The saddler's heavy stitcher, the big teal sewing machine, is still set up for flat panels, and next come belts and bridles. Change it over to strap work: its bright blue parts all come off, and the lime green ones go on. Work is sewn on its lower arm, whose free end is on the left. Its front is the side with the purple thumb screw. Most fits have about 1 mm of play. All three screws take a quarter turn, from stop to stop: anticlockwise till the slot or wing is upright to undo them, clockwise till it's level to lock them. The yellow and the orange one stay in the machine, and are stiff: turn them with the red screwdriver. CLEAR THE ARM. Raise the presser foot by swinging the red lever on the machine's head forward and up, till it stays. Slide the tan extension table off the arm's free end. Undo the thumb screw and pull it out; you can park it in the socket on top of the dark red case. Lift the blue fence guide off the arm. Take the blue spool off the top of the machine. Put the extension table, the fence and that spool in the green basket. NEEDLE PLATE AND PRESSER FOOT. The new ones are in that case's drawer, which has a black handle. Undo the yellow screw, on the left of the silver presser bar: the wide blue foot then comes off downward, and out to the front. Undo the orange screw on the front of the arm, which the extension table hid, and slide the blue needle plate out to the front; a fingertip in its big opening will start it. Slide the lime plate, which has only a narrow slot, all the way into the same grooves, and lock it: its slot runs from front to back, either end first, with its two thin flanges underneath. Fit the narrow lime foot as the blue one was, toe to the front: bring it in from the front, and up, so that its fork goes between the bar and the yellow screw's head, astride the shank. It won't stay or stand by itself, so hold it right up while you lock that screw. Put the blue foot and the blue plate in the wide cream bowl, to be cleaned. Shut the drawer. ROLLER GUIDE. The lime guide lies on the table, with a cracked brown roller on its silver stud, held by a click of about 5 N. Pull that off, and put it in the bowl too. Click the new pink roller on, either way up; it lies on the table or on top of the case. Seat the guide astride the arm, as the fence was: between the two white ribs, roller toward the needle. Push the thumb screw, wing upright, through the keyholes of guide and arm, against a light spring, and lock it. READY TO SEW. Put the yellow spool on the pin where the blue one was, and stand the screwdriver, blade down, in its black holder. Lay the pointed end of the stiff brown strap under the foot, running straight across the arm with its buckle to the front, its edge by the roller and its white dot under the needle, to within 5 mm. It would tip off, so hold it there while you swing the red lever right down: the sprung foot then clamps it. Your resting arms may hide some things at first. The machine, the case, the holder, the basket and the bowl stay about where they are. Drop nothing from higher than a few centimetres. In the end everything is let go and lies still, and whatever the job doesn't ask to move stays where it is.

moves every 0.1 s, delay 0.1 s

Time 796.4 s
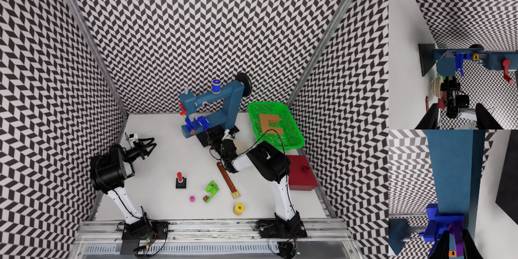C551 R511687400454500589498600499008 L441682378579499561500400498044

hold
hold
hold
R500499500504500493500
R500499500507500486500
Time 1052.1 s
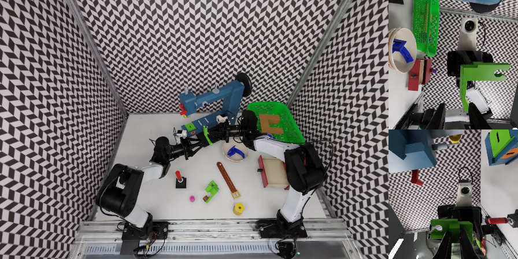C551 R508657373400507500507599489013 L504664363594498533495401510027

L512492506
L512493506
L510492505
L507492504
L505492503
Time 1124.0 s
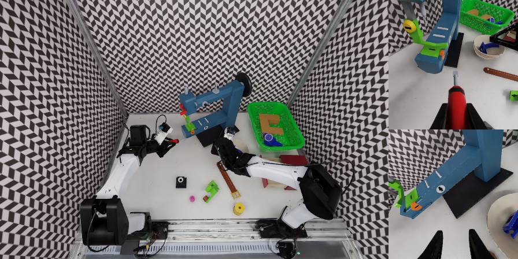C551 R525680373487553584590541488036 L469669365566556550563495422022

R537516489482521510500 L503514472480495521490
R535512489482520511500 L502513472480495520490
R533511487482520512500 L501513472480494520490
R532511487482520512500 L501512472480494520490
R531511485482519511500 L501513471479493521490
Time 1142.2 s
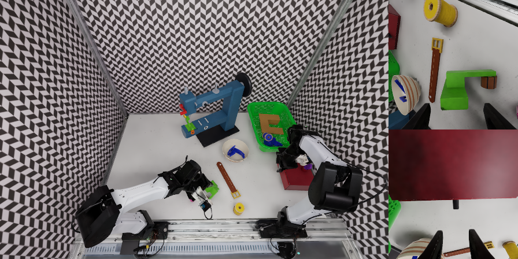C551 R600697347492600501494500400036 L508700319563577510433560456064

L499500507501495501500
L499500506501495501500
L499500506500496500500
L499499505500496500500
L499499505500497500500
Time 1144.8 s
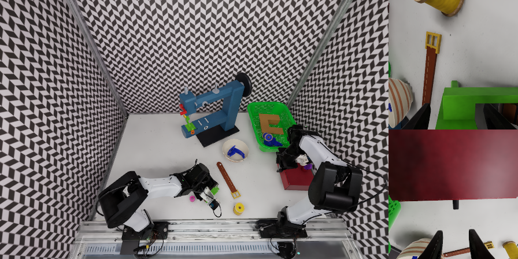C551 R600697347492600501494500400036 L516711324561578514435560453064

L503499498
L503500498
L502500498
hold
hold
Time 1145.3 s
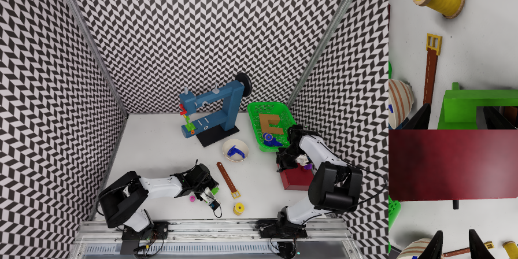C551 R600697347492600501494500400036 L517711323562577514435560454064

hold
hold
L500500500500500500460
L500500500500500500460
L500500500500500500460
L499500500500500501466
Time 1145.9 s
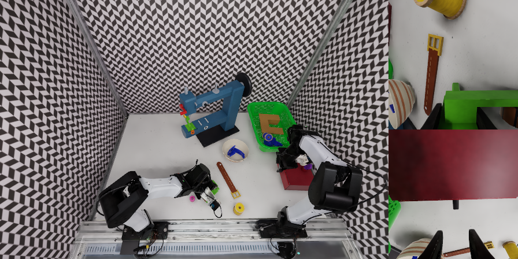C551 R600697347492600501494500400036 L517711323562577514435561454036

L499500500500500501465
L500500500500500501465
L502491501501500499490
L504482503501500498490
L503471503
L503460502502500497490
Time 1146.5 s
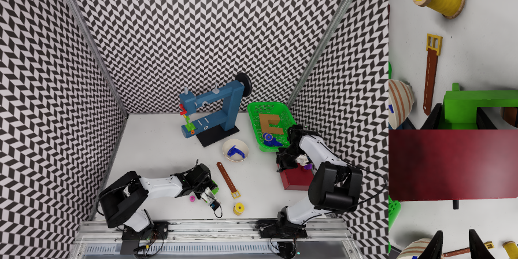C551 R600697347492600501494500400036 L517709323561578514435560454036

L502453501502500497490
L499453499
L497469498
L495484497
L495496497
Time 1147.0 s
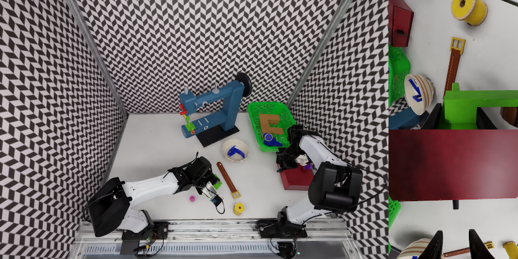C551 R600697347492600501494500400036 L518695324564575516437563455036

L497497498
L500494500
L500493501
L501493501
L502492501
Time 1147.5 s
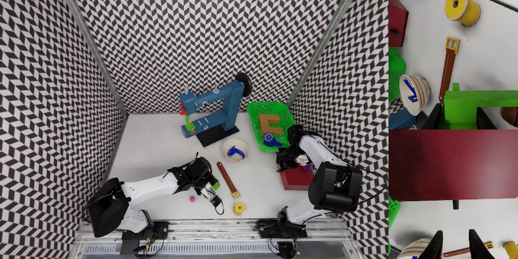C551 R600697347492600501494500400036 L517696323562577515435561454036

L502493502
L502496502
L501498501
hold
hold
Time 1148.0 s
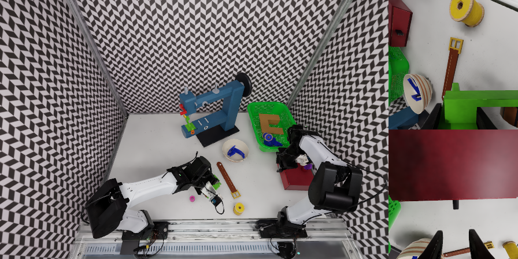C551 R600697347492600501494500400036 L517694324563576515436562455036

R490496501506495500500 L503493513497494497490
R481493502512490501500 L505485526493488495490
R482493501512490501500 L505486525493488496490
R478489501515488503500 L505488529490486496490
R475489503517486503500 L503493527487486496490
R479493502514488503500 L502499520488489498490
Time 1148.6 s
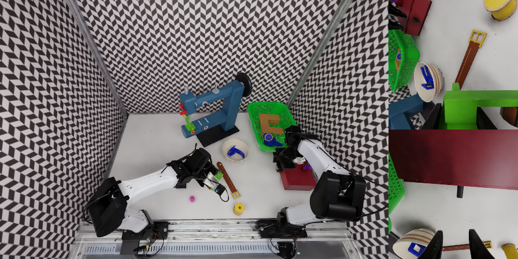C551 R594695347492599513506513401036 L520686334566572521448564443036

R477491503515487503500 L501495524488488496490
R476490505517486504500 L502493526486487495490
R479493503514488503500 L501496521488490496490
R476490504516486504500 L500494526488488495490
R474489505518485504500 L499494527486487495490
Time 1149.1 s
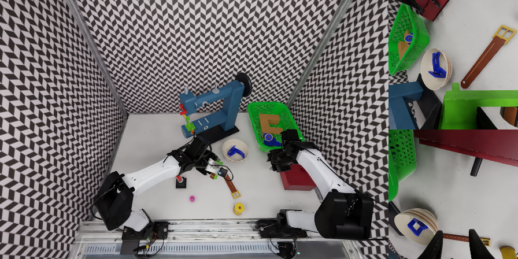C551 R585692347487596527520529406036 L521680345567570526464561429036

R479492504515488503500 L500498521488489496490
R476489505517487503500 L498495527488488495490
R475488507519486504500 L497495527486487494490
R478491506516487503500 L499497523488490495490
R477488506517486504500 L496495528488488494490
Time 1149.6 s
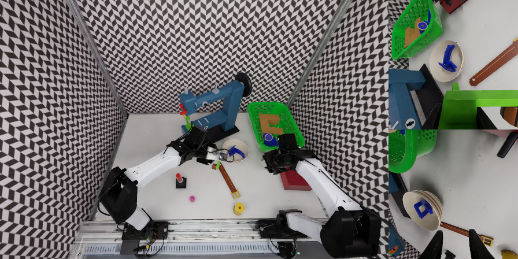C551 R578689347480590538532543416036 L520674355567568529480555419036

R474486508519485504500 L494495528487487493490
R477489506516487503500 L496498523488490495490
R475486506518486503510 L493497528488488494490
R474484508520485504510 L492496530487488493490
R478487506517487503506 L494499524488490494490
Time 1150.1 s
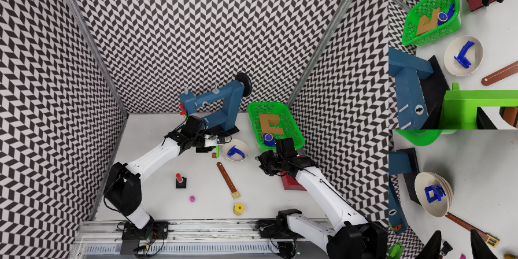C551 R569686348470582550544558431046 L518668367568565534499547412036

R475484506519486504500 L496504516491494496490
R472482507522484504500 L500510503493498498490
R467481505524481505500 L502512499494501499490
R465478505526480505500 L502512500496501500490
R465475506527480505500 L502511500496501500490
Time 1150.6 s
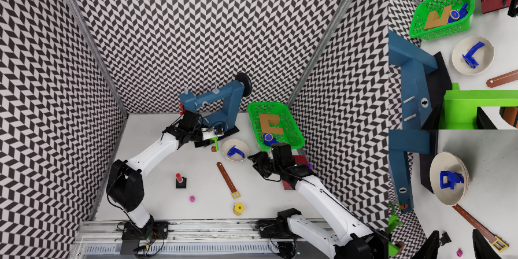C551 R559683347458570557552570452046 L516666371568564535507542409036

R464473506528480505500 L502510501
R464472505529480505500 L501506500
R464471504529480506500
R464469503529480506500
R463467502530480506500
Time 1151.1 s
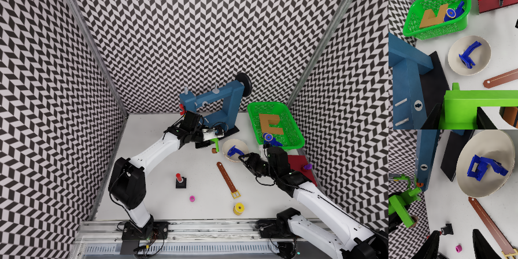C551 R547679348442554561557580483046 L517669371568565532506539408036

R463466501531480506500
R463468500530480506500
R474473500523485505500
R476473500522487506500
R477475499521488506500
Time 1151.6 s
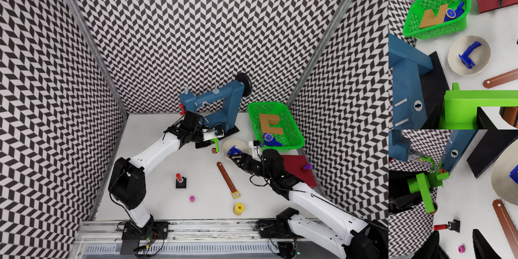C551 R536673348429537559554583514046 L517669371568565532506539408036

R477479497520488505500
R480483499516490504500
R484483502514493504500
R487485503511495504500
R488485503510496504500
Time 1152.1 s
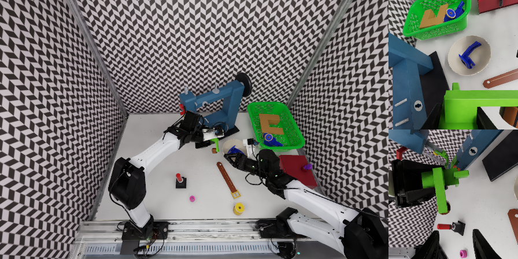C551 R529672348423531556552582526046 L517669371568565532506539408036

R489484504510497504500
R489483505510497504500
R490483505509498504500
R492481504509498504500
R495478503509498504500
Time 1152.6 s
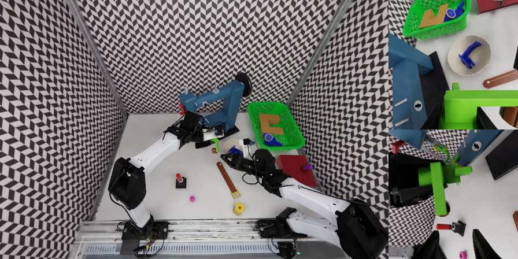C551 R526674349422531554551581528046 L517669371568565532506539408036

R496477503510499505500
R496477503509499504500
R497478503509499504500
R497481502508499504500
R498485501506499503500
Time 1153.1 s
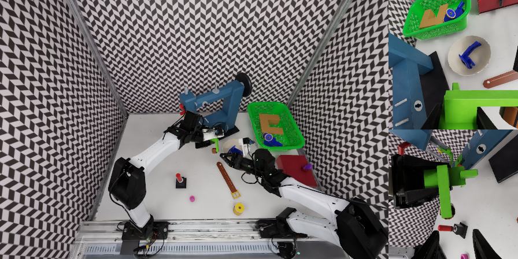C551 R525671350421526555549581532046 L517669371568565532506539408036

R499491500504499502500
R500495500
R500497499
hold
hold
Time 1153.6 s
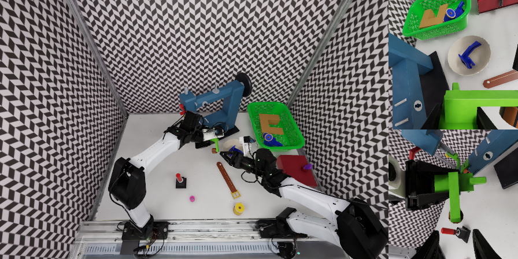C551 R525668350420522556548581535046 L517669371568565532506539408036

hold
R500502500
R500502500
R500502500
R500502500
R500503500
R500503500
R500502500
R500503500
R500502500
R500502500
R500502500
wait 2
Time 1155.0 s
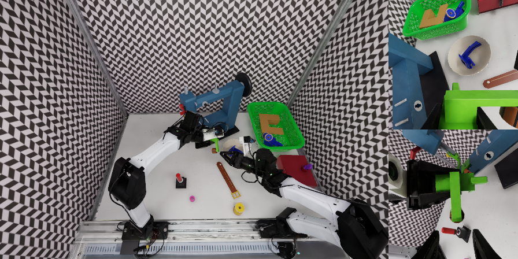C551 R525668350420523556547581535046 L517669371568565532506539408036

hold
R497502502
R495503504
R494503506500499501500
R493499506502499502500
R492495506503499503500
